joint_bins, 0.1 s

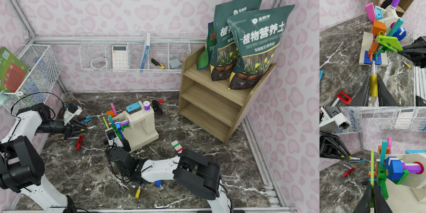R joints 69 114 67 35 39 8, 296 158 168, 86 48 -18, 49 -87 0, 6. L joints 22 102 81 -73 56 76, 342 290 173, 26 -79 -56, -83 -47 28, 13. Camera -122 -55 879, 64 0 -77, -1 -100 -1

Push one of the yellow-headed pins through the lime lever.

128 128 128 128 128 128 0 129 126 127 127 129 129 0
